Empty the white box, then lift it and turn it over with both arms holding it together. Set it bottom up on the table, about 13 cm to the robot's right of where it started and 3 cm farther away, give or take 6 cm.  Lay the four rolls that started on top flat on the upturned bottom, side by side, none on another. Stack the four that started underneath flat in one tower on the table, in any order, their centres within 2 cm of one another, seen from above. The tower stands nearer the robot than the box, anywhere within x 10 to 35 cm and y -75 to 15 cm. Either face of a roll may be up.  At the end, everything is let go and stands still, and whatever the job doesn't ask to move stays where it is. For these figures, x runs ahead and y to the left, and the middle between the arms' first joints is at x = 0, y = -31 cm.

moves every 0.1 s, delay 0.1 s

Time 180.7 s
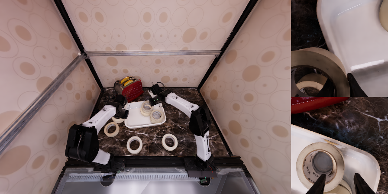C550 R515668375477587543588500548044 L459676345506597525598499478024

R505510495496502497500 L489488508506491501490
R505510495496502497500 L495486509507495500490
R503509495496501497500 L495486509506497500490
R503508497497501498500 L496486508506498500490
R501507499 L496486508506498500490
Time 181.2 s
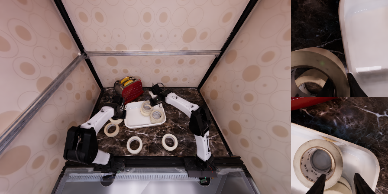C550 R517669374479589541589499546044 L454677345502596527600500493024

R500506499 L497487507505499500490
R500504500 L499490506504499500490
L500494505
L500496504
L501497503
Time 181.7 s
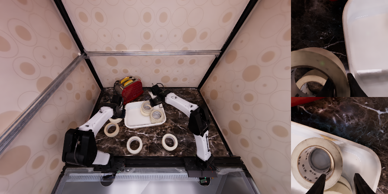C550 R517671374481590540589499545044 L453674346501595531600501495024

L501498502
hold
hold
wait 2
R497509502 L494502484
R495518504 L488502469
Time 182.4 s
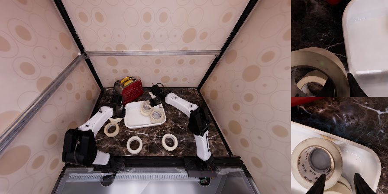C550 R517671374481590540589499545044 L453673347501595532600500495024

R492530509 L478507445
R490539512 L473513429497502500490
R491537513 L481529443495503500490
R492532512 L493541463494504500490
R494516509 L503543483494505499490
